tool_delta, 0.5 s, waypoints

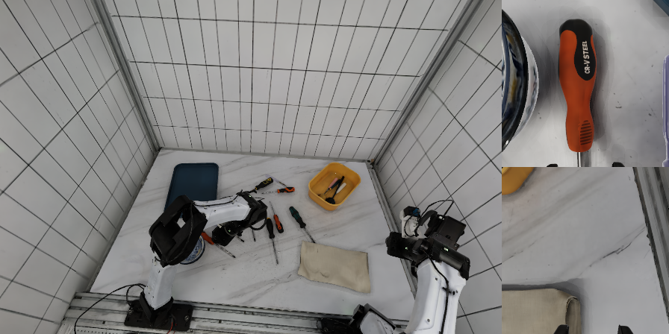R 461 682 299, 14 83 55, 97 1 -25, 30. L -112 806 372, -54 84 8, 52 26 81, 32. Camera 857, 1 74 67, 100 -2 0

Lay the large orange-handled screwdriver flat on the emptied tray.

R500500500499500500501 L503493541502500497501
